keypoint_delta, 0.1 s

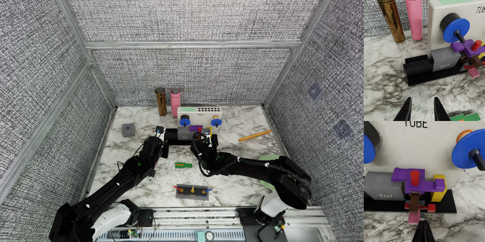R 116 737 454, 3 46 89, 100 -5 -1, 0. L -98 688 425, 21 50 84, 97 1 -25, 28. Camera 887, 0 78 63, 100 1 0

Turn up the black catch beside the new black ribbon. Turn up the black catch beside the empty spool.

R525490502495468514495470514 L530517507452477524506478505
